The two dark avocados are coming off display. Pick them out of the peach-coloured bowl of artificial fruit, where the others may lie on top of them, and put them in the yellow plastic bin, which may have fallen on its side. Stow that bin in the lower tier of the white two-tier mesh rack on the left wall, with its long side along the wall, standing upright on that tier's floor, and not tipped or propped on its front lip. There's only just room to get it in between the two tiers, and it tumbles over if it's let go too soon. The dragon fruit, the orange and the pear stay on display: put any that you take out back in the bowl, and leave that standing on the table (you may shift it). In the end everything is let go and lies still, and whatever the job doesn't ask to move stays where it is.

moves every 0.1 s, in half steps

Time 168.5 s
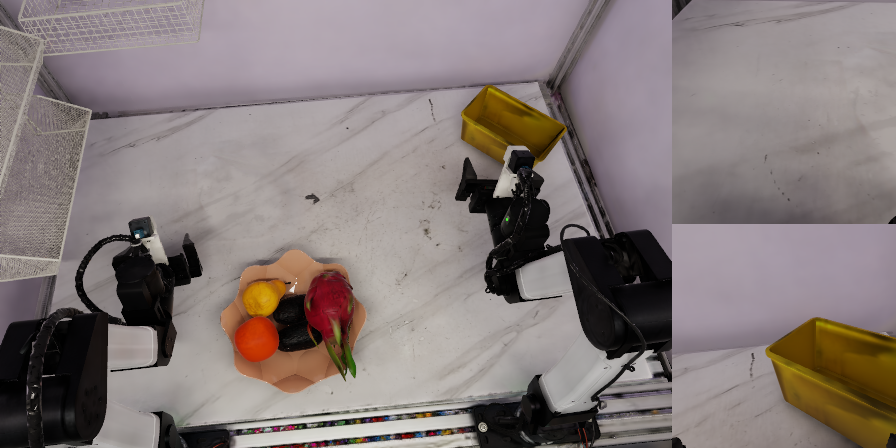C562 R571682379500509600600506500093 L414701347478542588598506521093

R507500511490490494495
R511502522480480486495
R516498531473472480491
R515490536472466476493
R505500530467462475491
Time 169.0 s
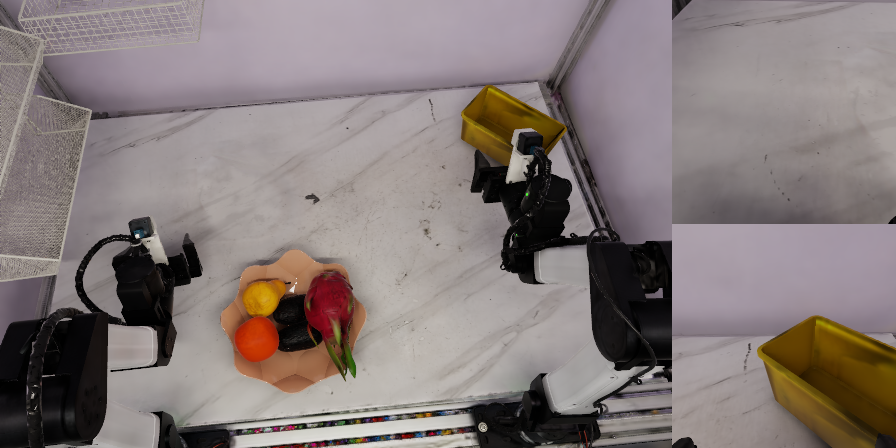C562 R576680385491519598600499510081 L414701347478542588598506521093

R502516524461458474494
R501524520457458473492
R502520518459458473494
R504520516459456475491
R505528511457456475494
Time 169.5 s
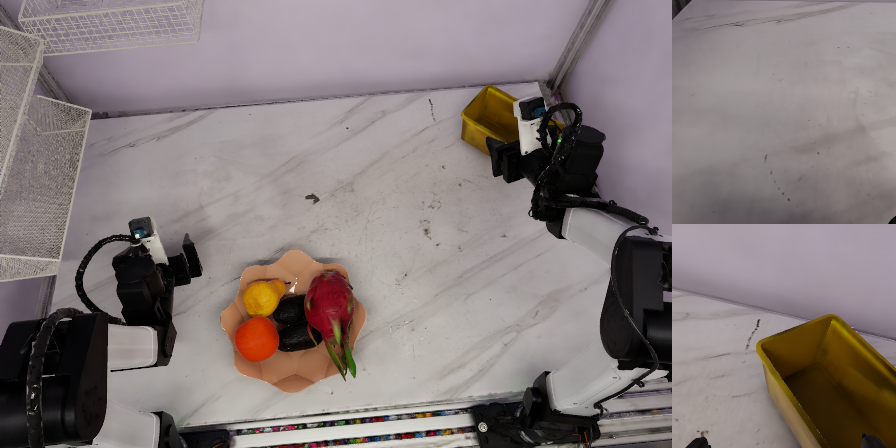C562 R579677393475539589594487532068 L414701347478542588598506521093

R506542509453458476492
R505546505451458475494
R505544503451458475491
R508538500451458477494
R503536487461468485500
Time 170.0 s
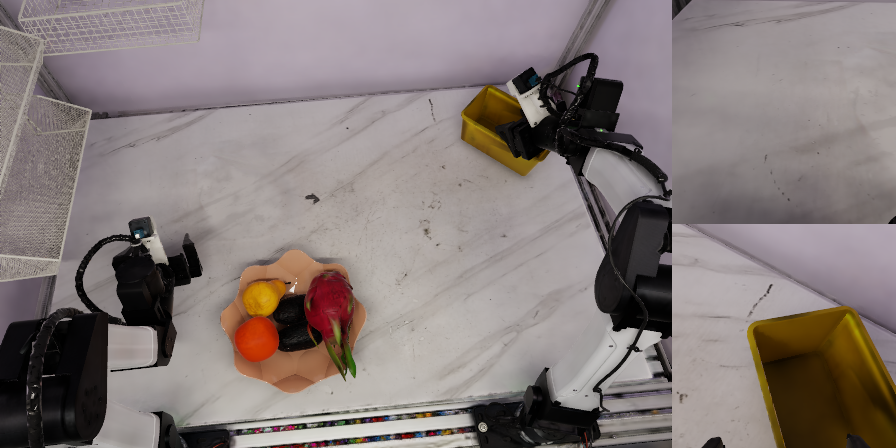C562 R582679401466561572582481554056 L414701347478542588598506521093

R503538479462472486494
R501536477464474488494
R504526491469474489500
R503520487473480492500
R504520483474482494494
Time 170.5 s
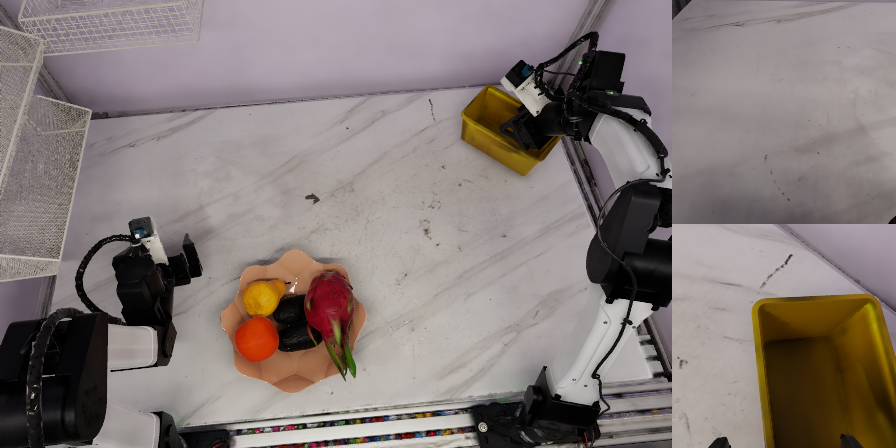C562 R584681402464573558572483567049 L414701347478542588598506521093

R506520482474482494494
R508518490475482491500
R510520489475482491500
R508522482478488493500
R505522476481492496500
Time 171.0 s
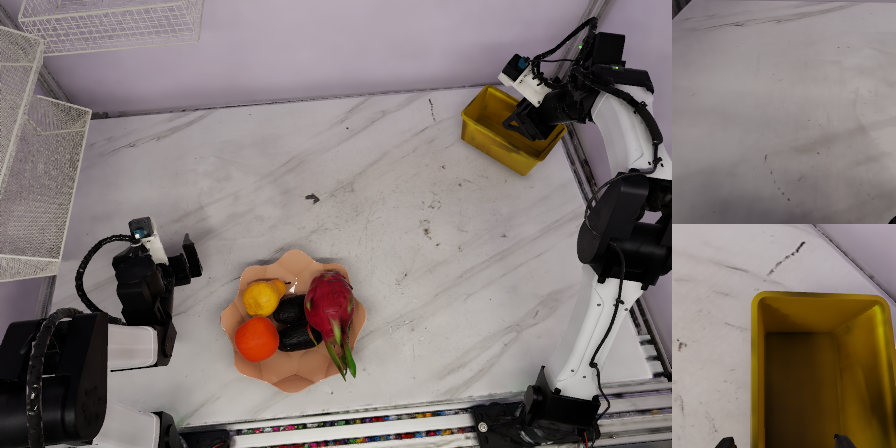C562 R585681405463579548565485574045 L414701347478542588598506521093

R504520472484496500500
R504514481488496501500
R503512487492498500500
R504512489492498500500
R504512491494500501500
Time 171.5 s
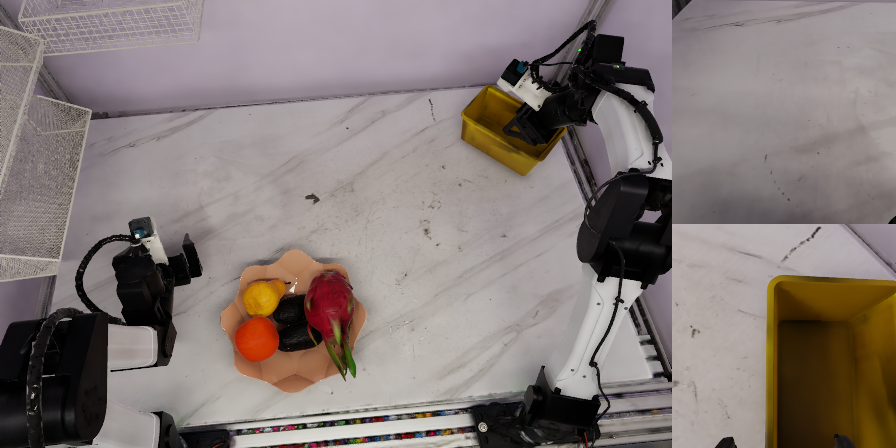C562 R585683402463582544564488576045 L414701347478542588598506521093

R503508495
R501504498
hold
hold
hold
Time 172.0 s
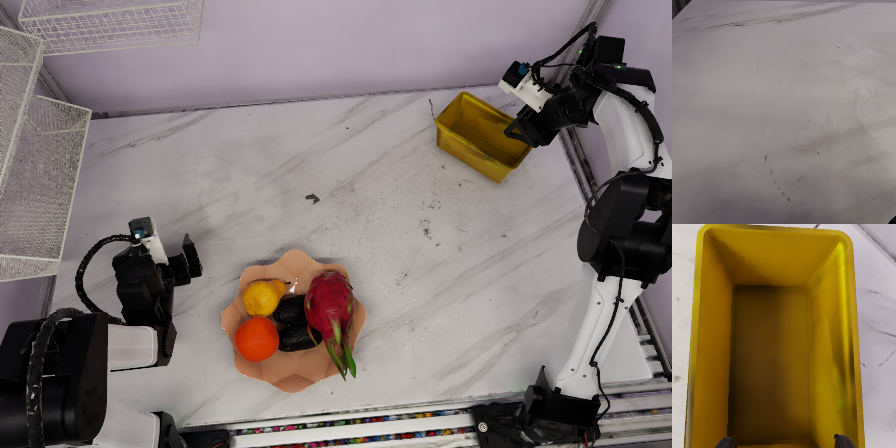C562 R585683402463582543564489576045 L414701347478542588598506521093

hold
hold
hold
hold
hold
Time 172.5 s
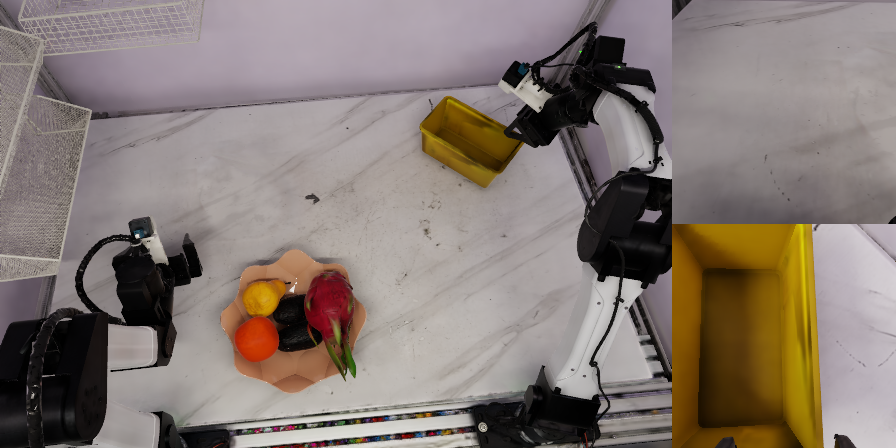C562 R585683402463582543564489576045 L414701347478542588598506521093

R476502495
R453502491498498500500
R428502484
R408486483
R402472484508500498500
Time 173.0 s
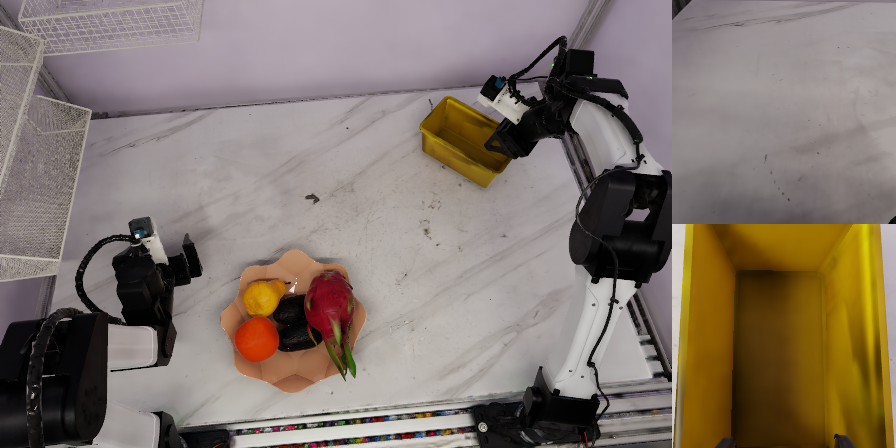C562 R575690398460584537562495578045 L414701347478542588598506521093

R411470490512502497500
R423480496514504497500
R440490500512506497500
R464508504512506497500
R482512512512508499500
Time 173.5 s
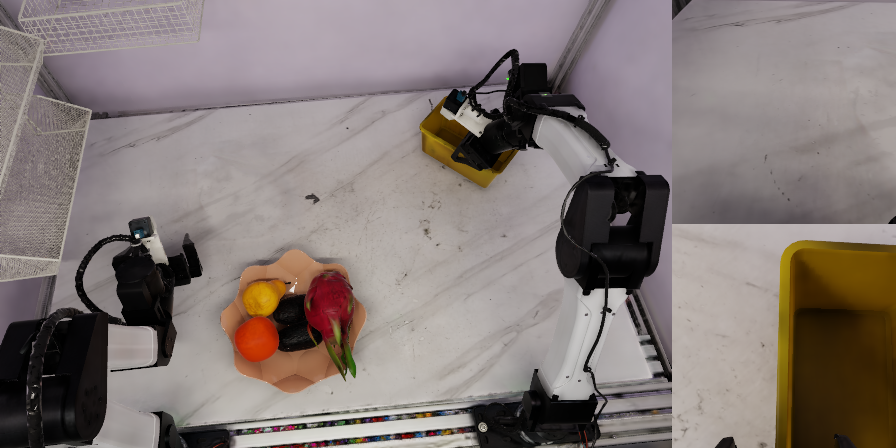C562 R561695395460584536561494579045 L414701347478542588598506521093

R495512514512508499500
R498500517512506499500
R495498515512504499500
R495500514510502498500
R494506508508502498500
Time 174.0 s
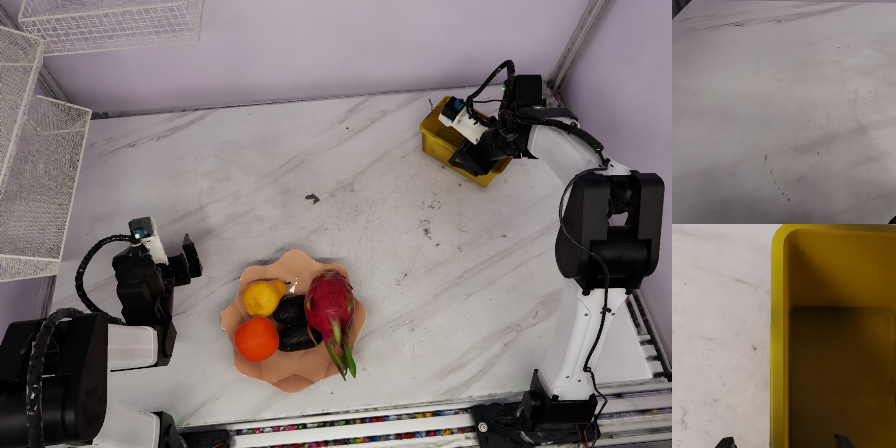C562 R561700396461583540562492578045 L414701347478542588598506521093

R494506508506502499500
R493508506
R493510506
R493512504
R492514502
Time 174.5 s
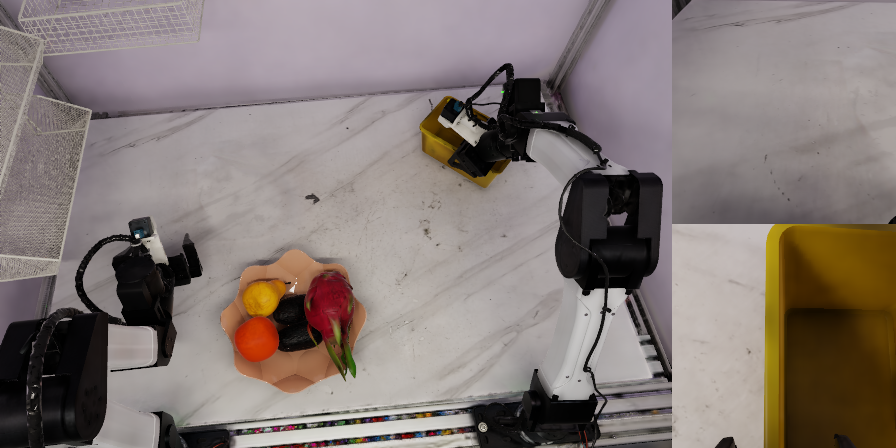C562 R561701397461582542562490578045 L414701347478542588598506521093

R492512502
R494510501
R494510501500502498492
R494508499500502498492
R494508499500502498484
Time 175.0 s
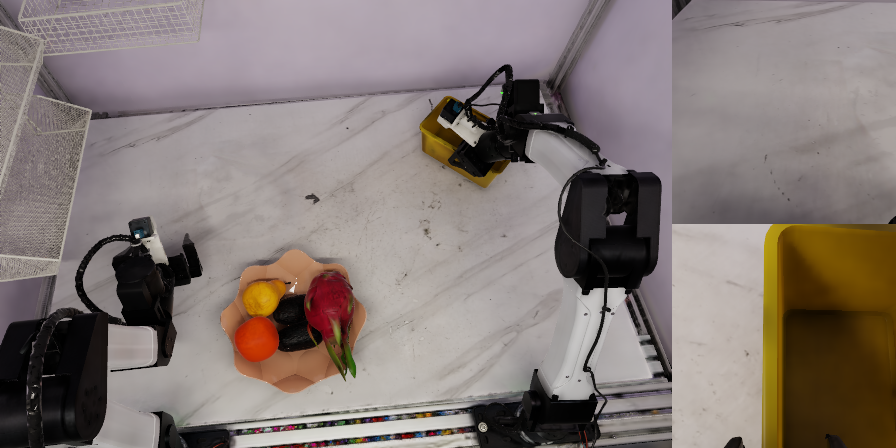C562 R560702397461582542562489577035 L414701347478542588598506521093

R494508499500502498484
R496506499500502498484
R498504500500502500485
R502502500500502500488
R502500500500500500491
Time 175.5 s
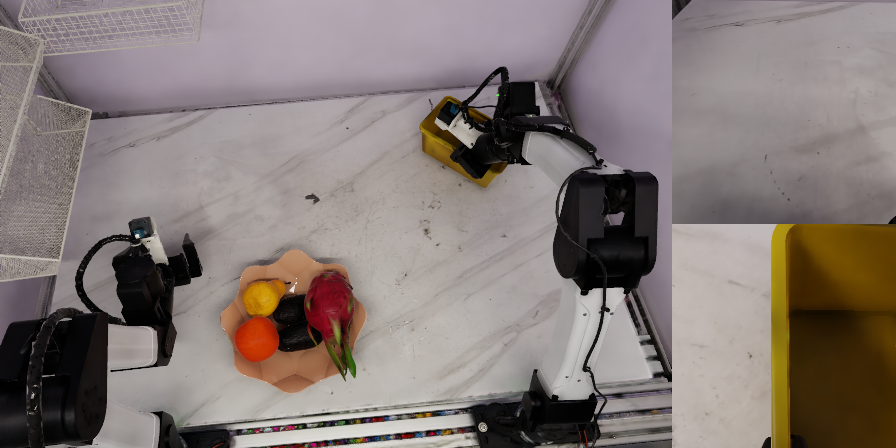C562 R560703397462582543563489577005 L414701347478542588598506521093

R502500500500500500494
R500498500
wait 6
R493478496498496500498
R483458490500494500498
R460446479500484500498
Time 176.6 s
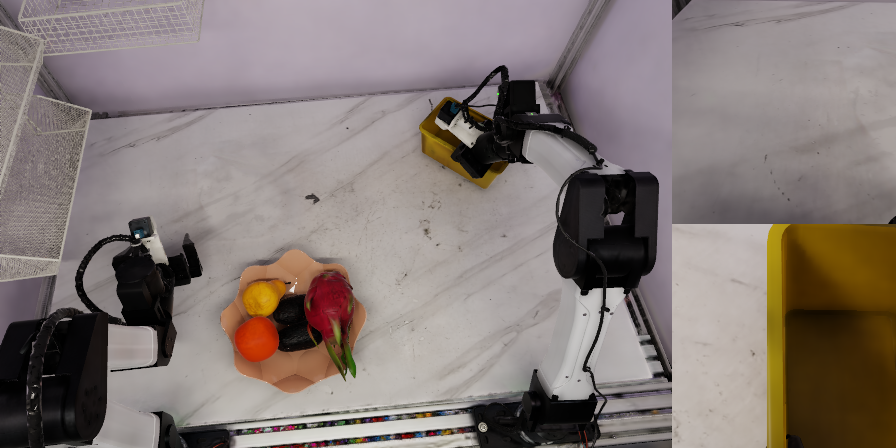C562 R559702396462583541563491577003 L414701347478542588598506521093

R437436470502476500498
R423428463504472501498
R414432459507468502498
R412436459509466504498
R411440464514464505498
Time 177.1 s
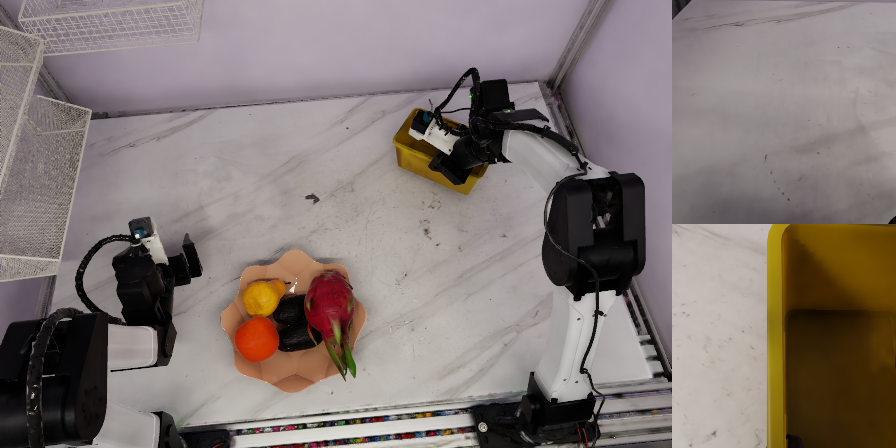C562 R545700388457585530550495587003 L414701347478542588598506521093

R435442476515472505498
R434444475516470506498
R431446471516468506498
R419448464514464507498
R431450471514470507498
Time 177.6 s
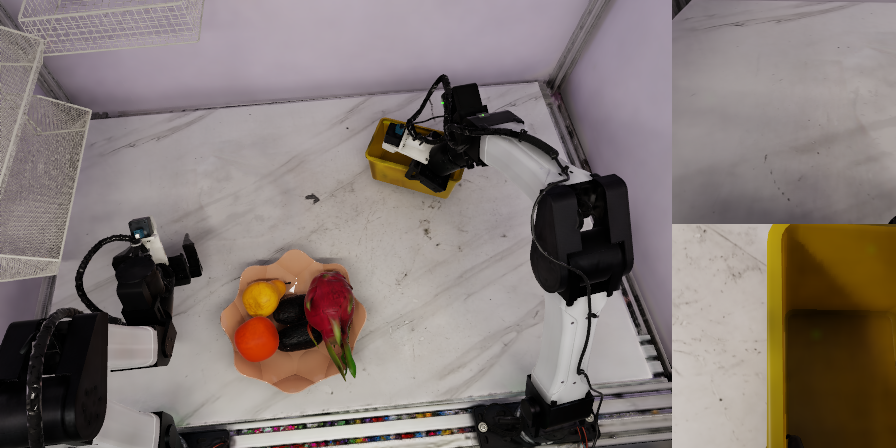C562 R532699382453585522534494594003 L414701347478542588598506521093

R427450468512470507498
R427450470512468507498
R418450468514464507498
R431448477514470509498
R427450478513470511498
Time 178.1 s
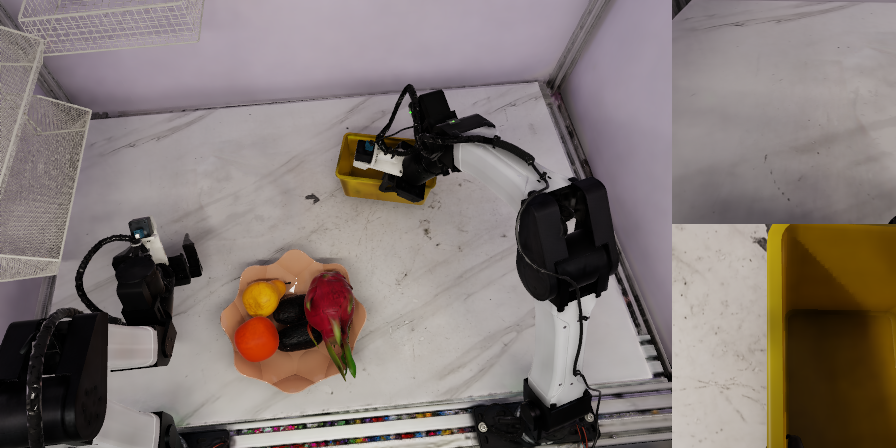C562 R519698374449585514517494598003 L414701347478542588598506521093

R427456476511468510498
R415460471511464510498
R429466478510470508498
R427478470506470509498
R427482468504468507498
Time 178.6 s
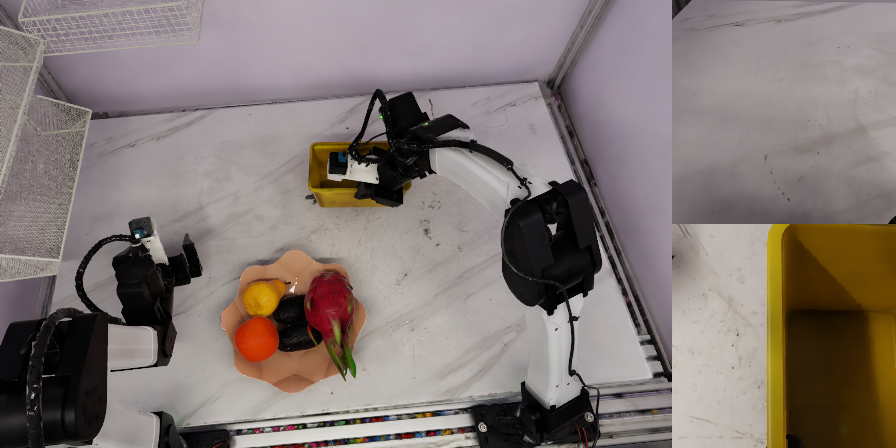C562 R507696368447584507501492600003 L414701347478542588598506521093

R416480467506466507498
R430476474506470509498
R428474466504470509498
R427474468504468509498
R418476466504466509498
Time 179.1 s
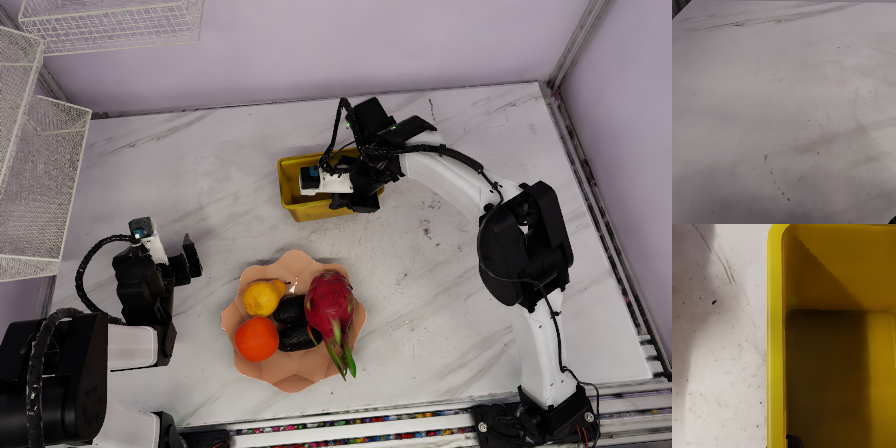C562 R494696363446584498484492598003 L414701347478542588598506521093

R433478471504472509498
R438490463502472508498
R446496470502476508498
R445500478502476508498
R447498478502478508498
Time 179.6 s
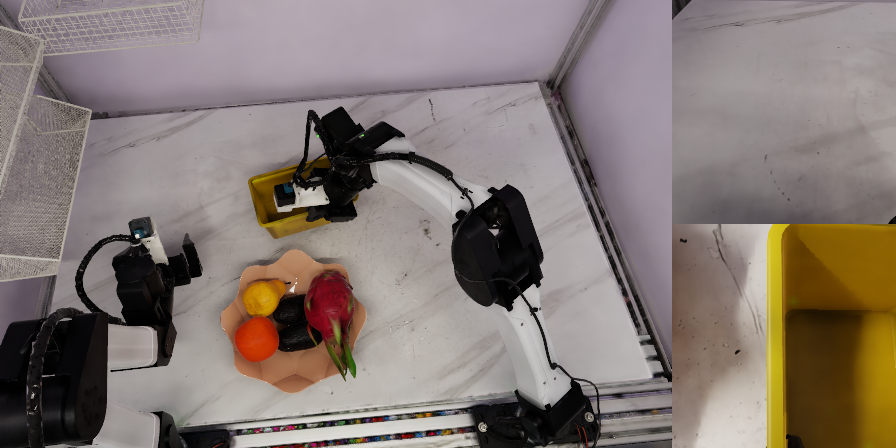C562 R483699357447584490471492595003 L414701347478542588598506521093

R461490483502482510498
R472490486502486510498
R478490493502490510498
R478496495504490509498
R476498495504490509498
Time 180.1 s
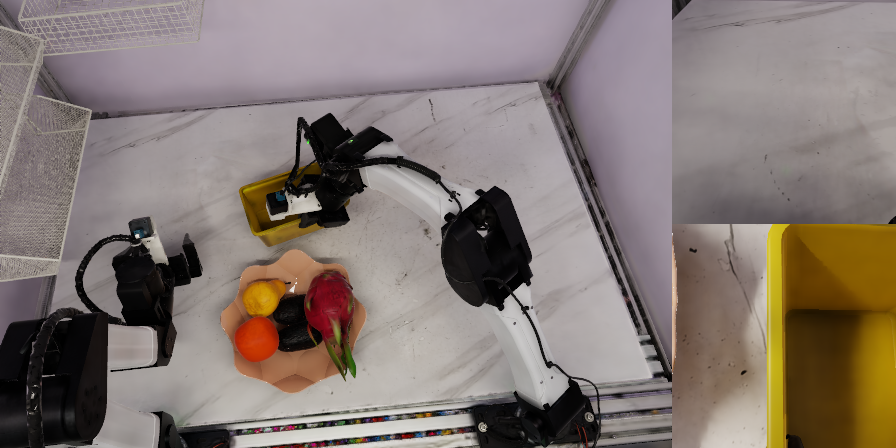C562 R480701355447584488466492594003 L414701347478542588598506521093

R476502493502490510498
R478504493502490508498
R482506494501492506498
R486508493501494506498
R490506492501494504498
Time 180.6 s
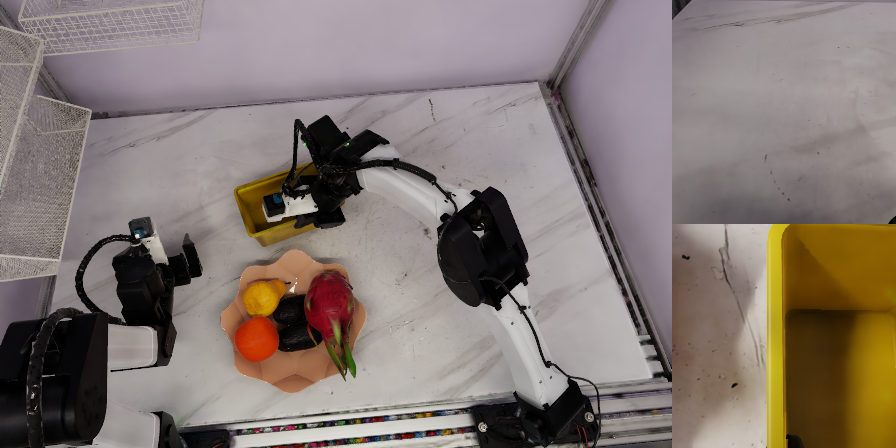C562 R478702356445583488464490593003 L414701347478542588598506521093

R492506492499494502498
R493506489
R493504489
R494504491
R494504491
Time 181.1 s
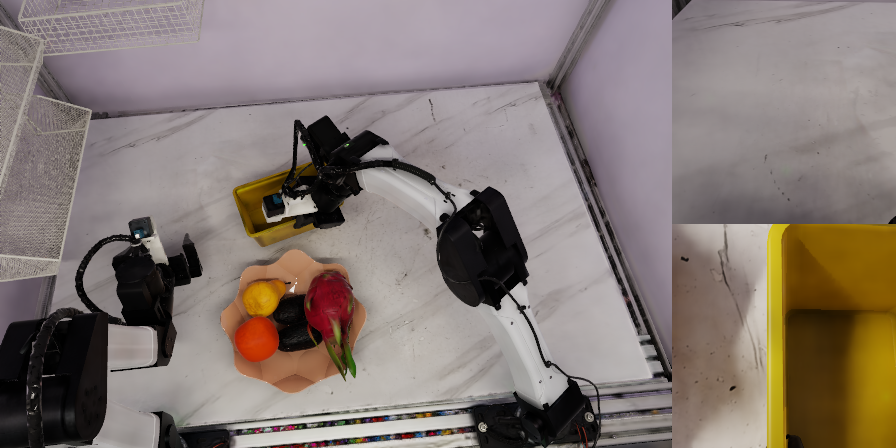C562 R477702356444582488464489593003 L414701347478542588598506521093

R496504493
R496502493
R499502494
R499502496
R499502496
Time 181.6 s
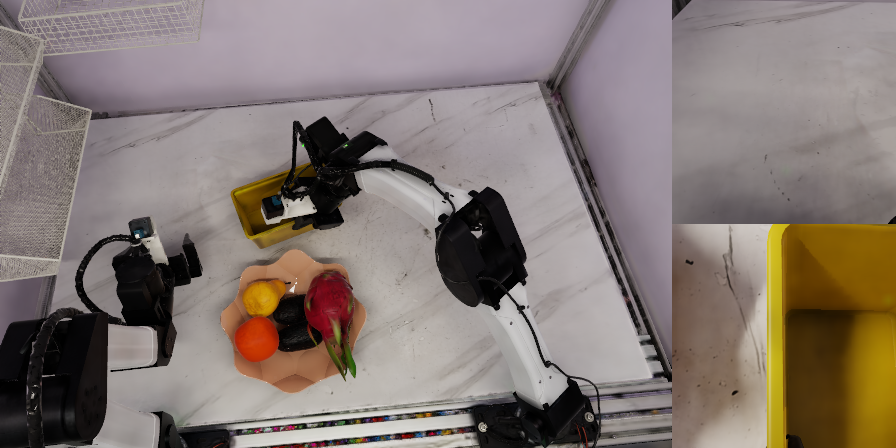C562 R477702355444582487462489592003 L414701347478542588598506521093

hold
hold
R501502498498502500530
R501502498498502500530
R501502498500502500521
hold
